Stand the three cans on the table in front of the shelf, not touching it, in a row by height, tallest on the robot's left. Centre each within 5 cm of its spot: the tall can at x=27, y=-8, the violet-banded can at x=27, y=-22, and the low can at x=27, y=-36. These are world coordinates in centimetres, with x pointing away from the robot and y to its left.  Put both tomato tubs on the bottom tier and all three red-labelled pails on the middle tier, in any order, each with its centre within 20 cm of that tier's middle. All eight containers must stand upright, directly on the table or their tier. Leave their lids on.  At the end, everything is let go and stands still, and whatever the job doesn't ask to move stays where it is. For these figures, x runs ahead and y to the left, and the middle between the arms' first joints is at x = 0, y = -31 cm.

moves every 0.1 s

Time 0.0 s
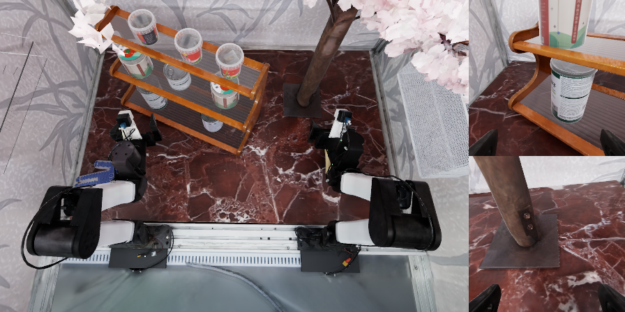C573 R579699338498540591600509498094 L422685338485519597599501515094

L501499503496506500500
L502499506491511499500
L500478513493518498500
L501458519496524497500
L499447526499525498500
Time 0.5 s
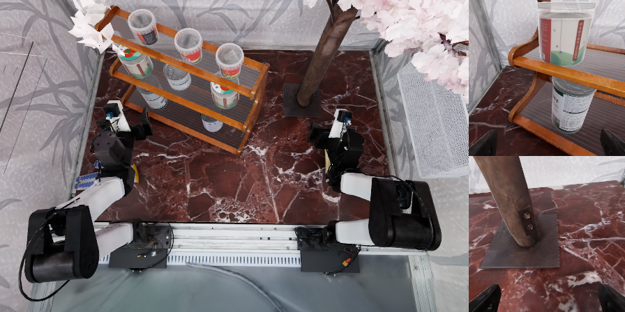C573 R579699338498540591600509498094 L418675342496521598600499504094

L500448529499526499500
L508468529498521499500
L513484526498516500500
L516498521497511500500
L513497518499508501500
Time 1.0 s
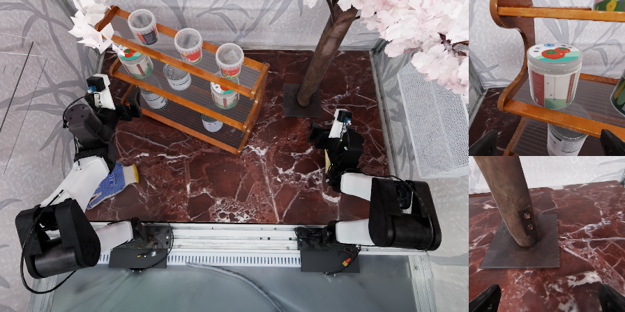C573 R579699338498540591600509498094 L417664353514521597599497486094

L510489517502506501500
L506486515504504501500
L504488513503503501500
L503489512503502501500
L503489513504501501500
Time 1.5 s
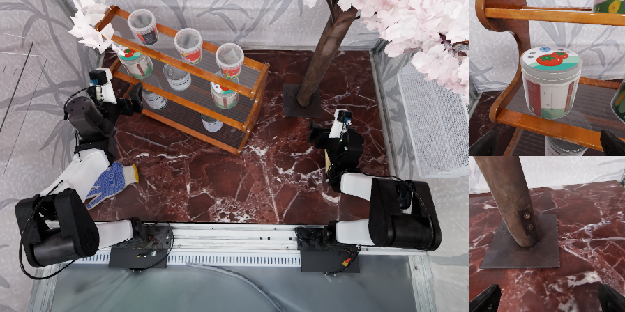C573 R579699338498540591600509498094 L418663357516522596599497484094

L503489514504500501500
L501489514504500501500
L499487512505499501500
L499485509505499501500
L499485507505499501500
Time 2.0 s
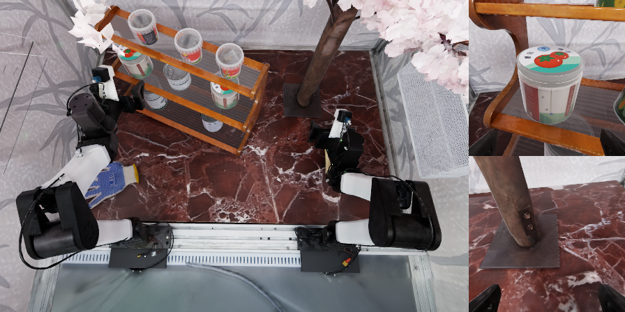C573 R579699338498540591600509498094 L419665359517522596599497483094

L500485506505500501500
L500485506505500501500
L500486506505500501500
L500488505504500500500
L500493503
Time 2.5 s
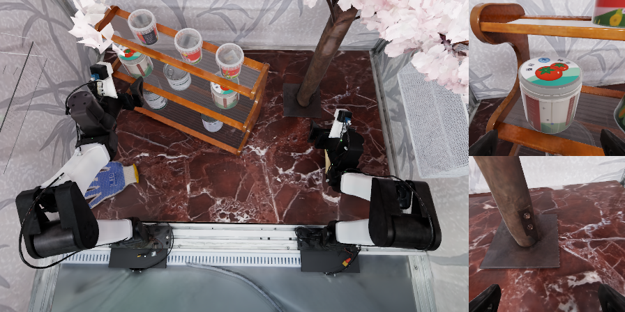C573 R579699338498540591600509498094 L419661361517518597599498483094

L500498501
hold
hold
hold
L503501508
L506501517499499499500
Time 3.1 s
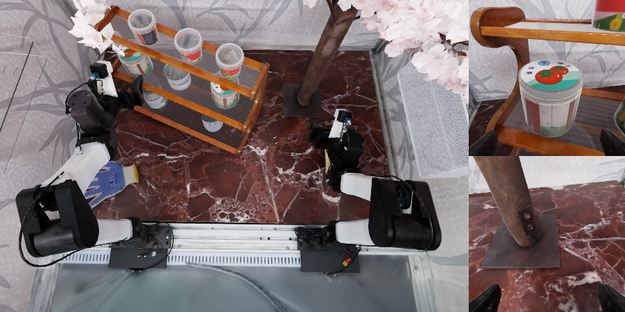C573 R579699338498540591600509498094 L420661362517518597599498483094

L508501525
L506502527
L503504527498498499500
L502506527497498499500
L502505525497499499500
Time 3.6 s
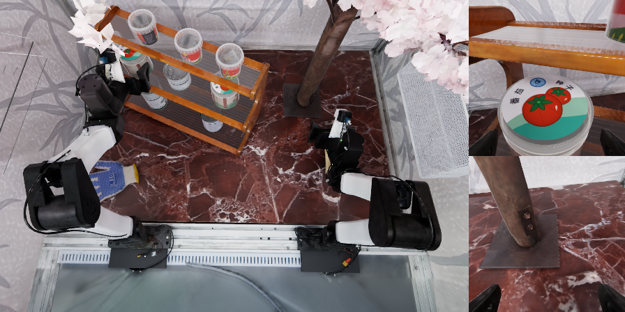C573 R579699338498540591600509498094 L423661374517518597599498483094

L502506522497499500500
L501505517497500500500
L499503514499500501500
L499503508
L499505503
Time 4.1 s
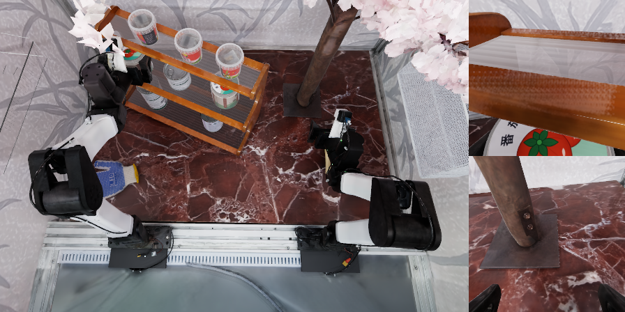C573 R579699338498540591600509498094 L424660381517517597599498483094

L499505500
L499504500
L499504500
L499504500
L500504500
L500503500
L500503500
L499502500
L500502500499500501460
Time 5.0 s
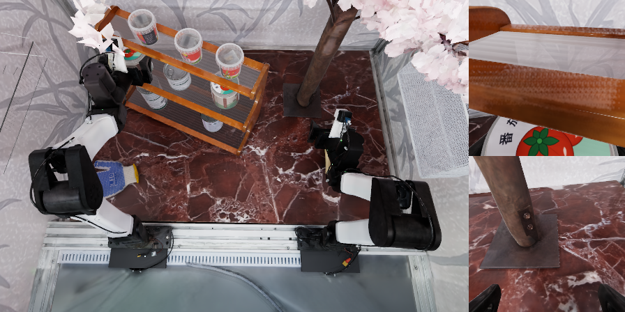C573 R579699338498540591600509498094 L424661381517518597599498483089

L500501500499500501460
L500500500500500500460
L500501499500500500460
L500500499500500500460
L500486499502500501490
L500471498503500501490
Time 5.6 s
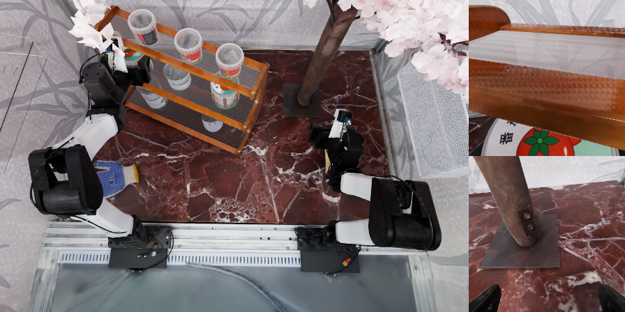C573 R579699338498540591600509498094 L424661381517519597599498483084

L500475499502500500490
L500479499501500500490
L500480498
L500480498503500500490
L500480497504500500490
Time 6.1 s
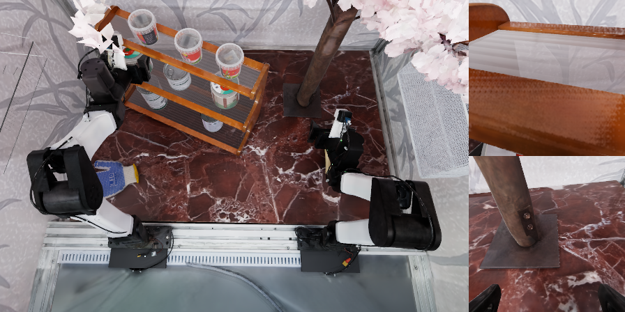C573 R579699338498540591600509498094 L423661382517522596599497483084

L500480497504500500490
L500480497504500500490
L500480497504500500490
L500480498505500500490
L500481499505500500490
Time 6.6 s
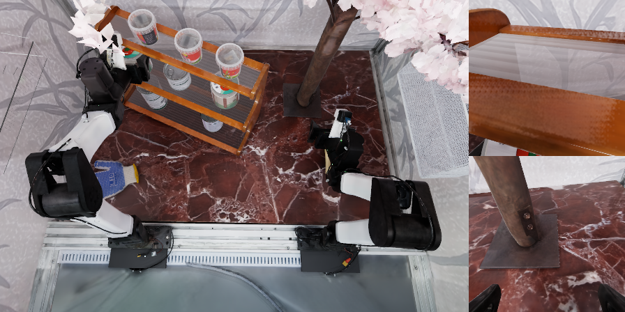C573 R579699338498540591600509498094 L424659381517523596599497483084

L500485500505500500490
L500489501504500500490
L500493501
L500495501
L500495501
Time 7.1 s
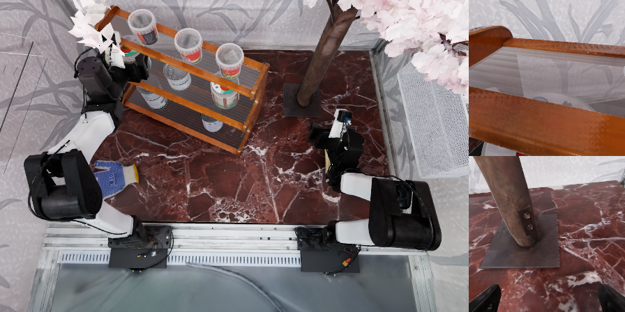C573 R579699338498540591600509498094 L424657381517520597599498483084

L500497501
hold
hold
hold
hold
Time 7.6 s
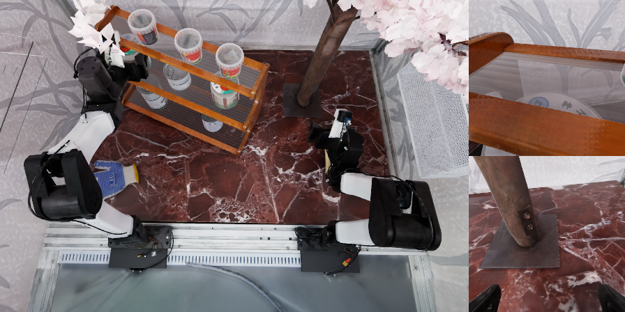C573 R579699338498540591600509498094 L424656381517518597599499483084

hold
L496502493498500500490
L492503487497500500490
L491501479
L489504473497501500490
L488512465496502500490
L488517460496503500490
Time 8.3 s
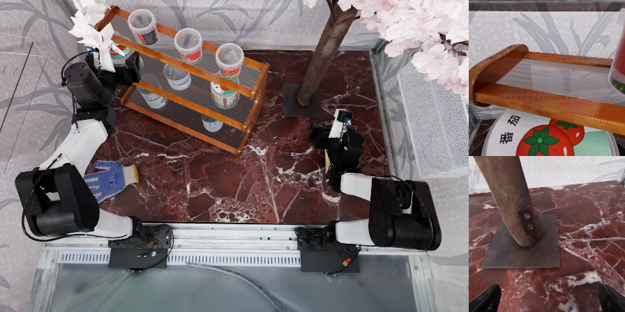C573 R579699338498540591600509498094 L419651373515516597599499485084

L492515467497503501490
L493515467497503501490
L493516465496504501490
L494519467495504500490
L494519464495504500490
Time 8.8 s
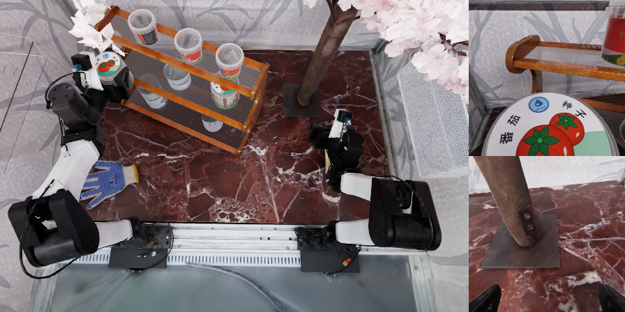C573 R579699338498540591600509498094 L413651360515515598599499485084

L497523461495505500490
L500527466494505500490
L510530469496508501490
L521533471498511502490
L531539471498512502490
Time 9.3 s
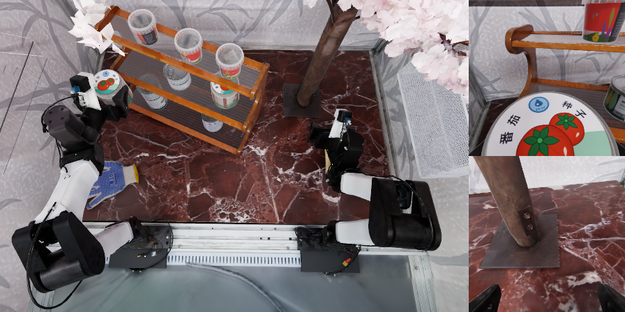C573 R579699338498540591600509498094 L414656348520516597598500479084

L536536474500512503490
L538530479502512503490
L539532482503510502490
L535536483503507500490
L529536485503504499490
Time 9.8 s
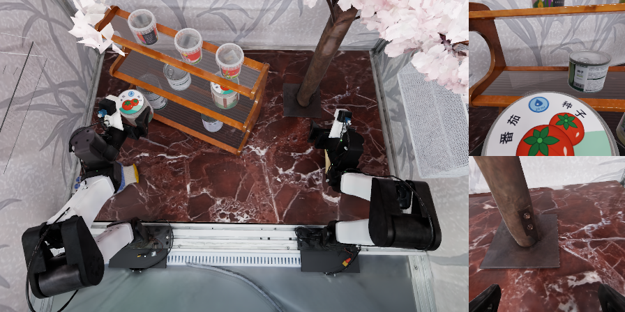C573 R579699338498540591600509498094 L428667339533513594594503467084

L526537486502503499490
L526535486502502498490
L527533485503503498490
L526535488500502498490
L523536491497502498490
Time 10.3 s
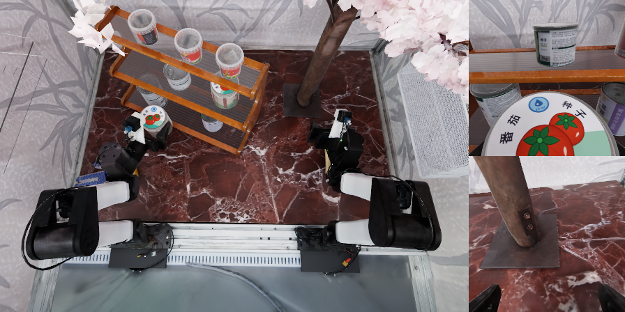C573 R579699338498540591600509498094 L440681334539512591592501460084

L521535493495501498490
L518531506494500499490
L518528518493499499490
L514521523494499499490
L513519529493498500490
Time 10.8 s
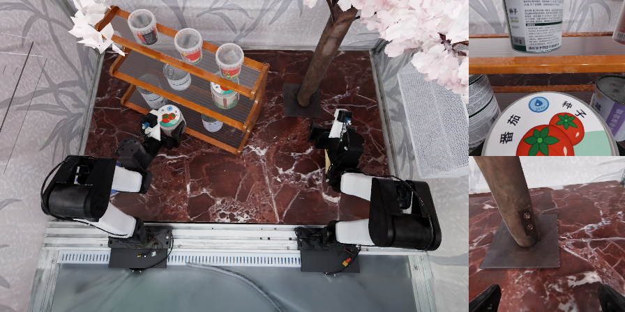C573 R579699338498540591600509498094 L449688340542515590591499458084

L511523527491498500490
L511528521489498501490
L509531516488499501490
L507531512489499501490
L506527511490499501490
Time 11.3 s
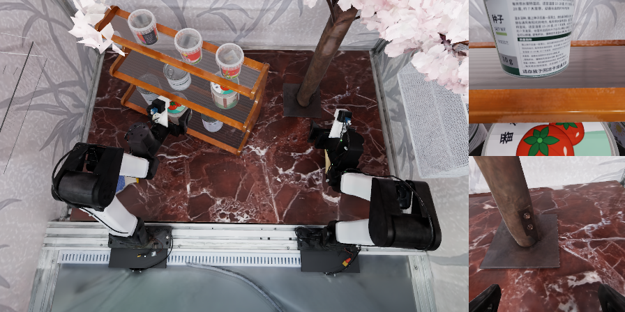C573 R579699338498540591600509498094 L454688351541514590591499459084

L506526509491499501490
L505525506492500501490
L504526504492500501490
L503526502491500501490
L503525502492500501490
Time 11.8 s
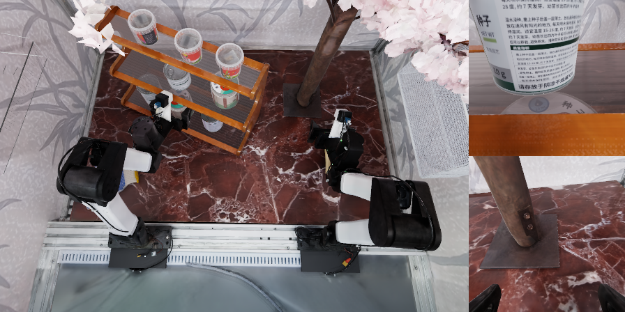C573 R579699338498540591600509498094 L455688356541514590591500459084

L504526503494500501490
L503527503494500501490
L502526500494500501490
L501520498496500501490
L501516497496500500490
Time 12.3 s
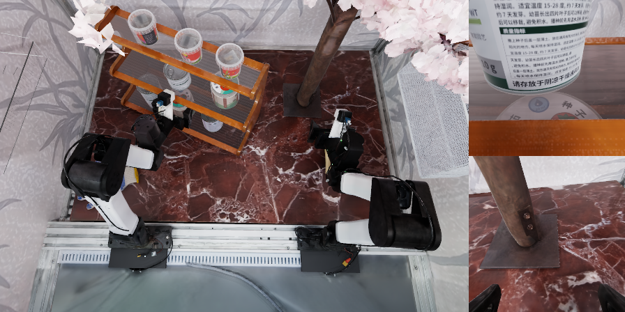C573 R579699338498540591600509498094 L456690357541515590591499459084

L501517497496501500490
L501517497495501501490
L501517496495500501490
L501516496496500501490
L501513497496500500490
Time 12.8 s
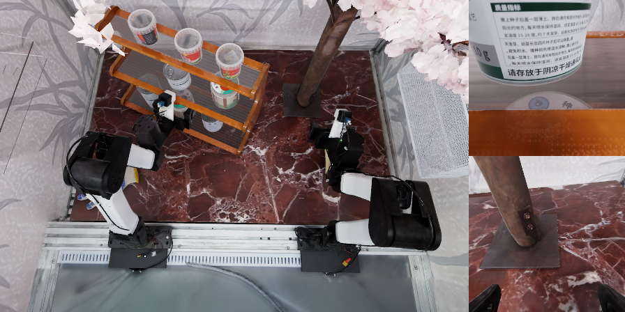C573 R579699338498540591600509498094 L456693357541517590591499459084

L501509497
L500504497
L500503497
L500503497
L500502498
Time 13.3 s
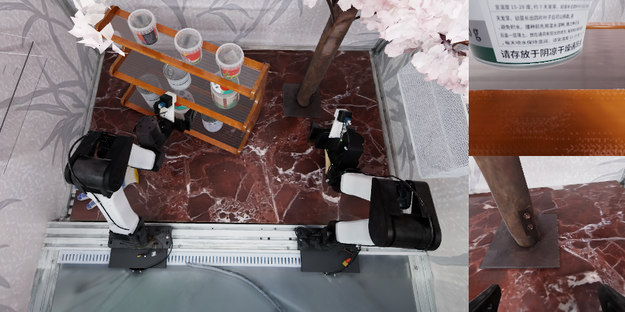C573 R579699338498540591600509498094 L456694357541519589591498459084

hold
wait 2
R492494498503502496500 L499508499498500501490
R484489495507504491500 L499515497497500501490
R471490491508505492500 L499515498497500501514
R468491488508506495500 L499512498497500501510
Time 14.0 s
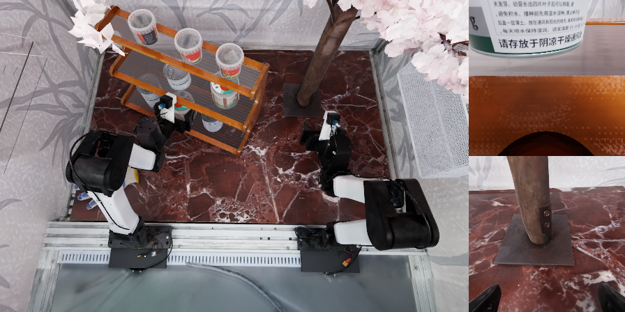C573 R570699336499538592600503500094 L456695356541519589591498459088

R473491490508507498500 L499512498497500501509
R474491491507508500500 L496509491497500501500
R473493492507508500500 L492506485497501501500
R470496491506507501500 L489502480
R481497493504507501500 L491494486
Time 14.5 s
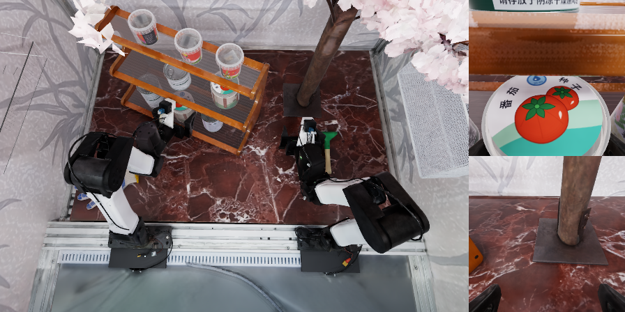C573 R553697332499532595600500501094 L455698352541523588591497459092

R481493495505508501500 L491492483500501502500
R476490496506507502500 L491497477498502502500
R465491495507505502500 L489502470495503503500
R474493496506505502500 L491503476496503503500
R476494495505506501500 L487504480495504502500
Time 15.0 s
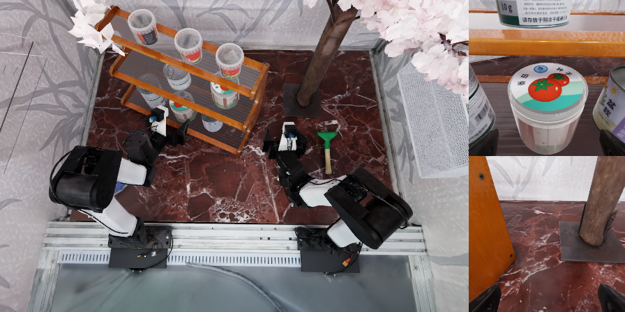C573 R540696330500526596600500500094 L451695343541524588591497459092

R474494494505506501500 L482506480495504502500
R466495491506505501500 L476506478494504502500
R474498492504504500500 L483505481495505502500
R477499492504505500500 L480502489496506501500
R474497492504505499500 L474502495497506501500
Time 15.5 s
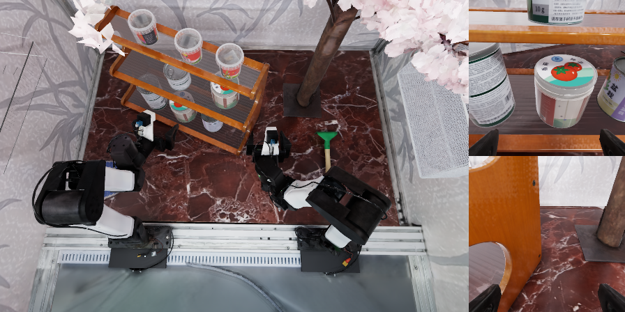C573 R526694327500521598600500500094 L440694339541526587591496459092

R466499490504504499500 L464500498497505501500
R474500491503503499500 L475498499499505501500
R477502492502504497500 L479497500500506500500
R476503491502505496500 L478501500499505500500
R467502490503504497500 L470502502499503500500
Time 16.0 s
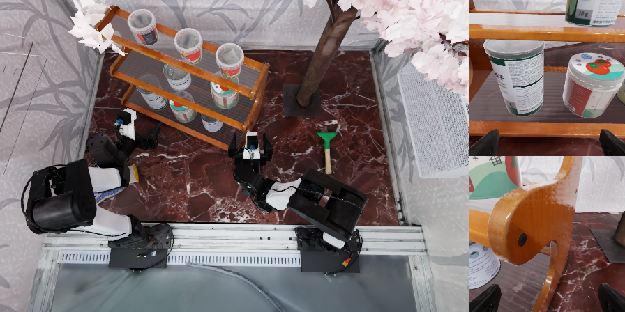C573 R511693324499515599600501501094 L426692340540525588591496460092

R473503490502503497500 L475504501
R476503491503503496500 L487505507500503500500
R475502491503504495500 L495504513501504499500
R467501490504503495500 L495500520504502499500
R472500490503502495500 L495496518505501500500
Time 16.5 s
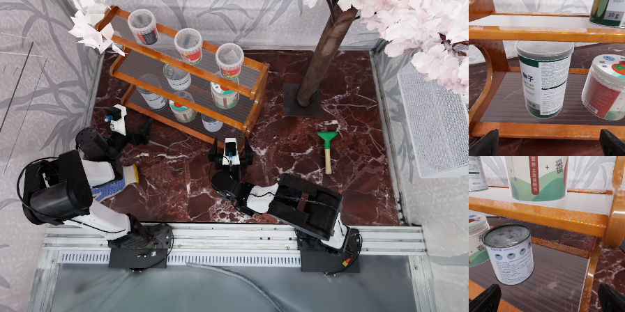C573 R495692320498510599600501502094 L419692344539523589592497460092

R473499491504502496500 L500497516504501500500
R472498493505502498500 L506500516503502500500
R467496493505502500500 L509503517
R474496493504501500500 L506504513
R484498504504501500500 L501503508
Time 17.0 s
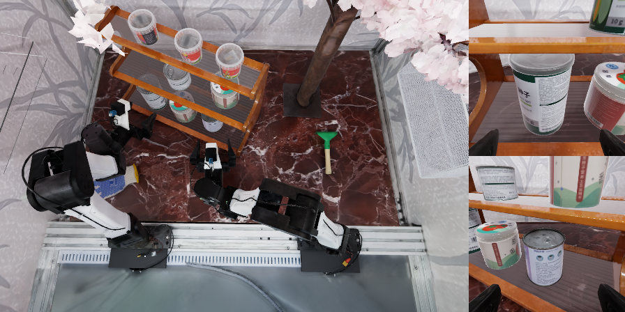C573 R483690318497504600600502503094 L422692349541520589591498458092

R492501514504502499500 L498502505
R492505518504501498500 L497503504
R494504519503501498500 L498503503
R494502515503500499500 L498504503
R495503511 L499503502
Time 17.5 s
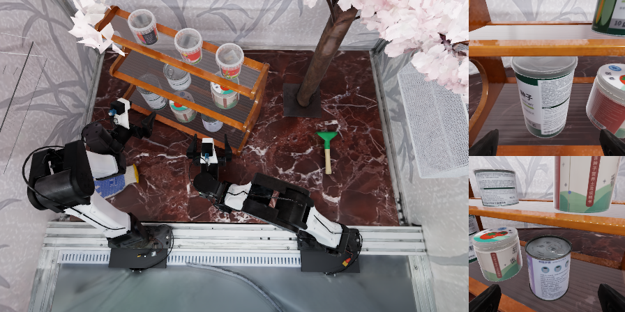C573 R480690323499500600600503501094 L422692350541519589591499459092

R496506509501499497500 L499503501
R498509509500499496500 L499502500
R499509509500500496500
R499510510500500496500
R499509508500500496500
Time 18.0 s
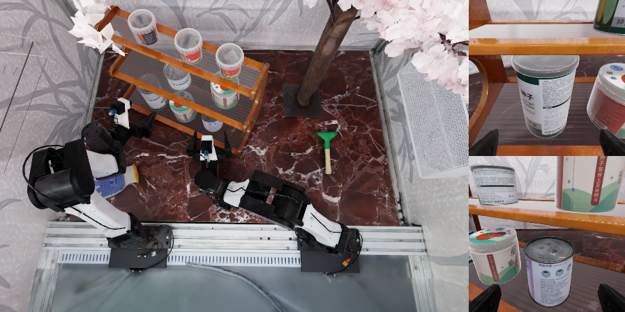C573 R480692326500499600600501500094 L422692350541519589591498459092

R498508505499499497500
R498506503
R498505502
R498505502
R498505502
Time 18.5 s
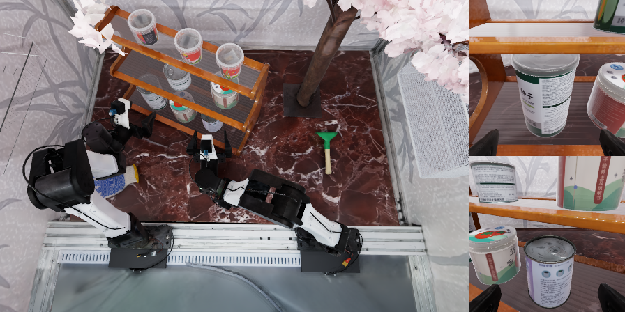C573 R480692327499499600600501501094 L422693350541520589591498459092

R499505502
R500505502
R500505501
R500504501
hold
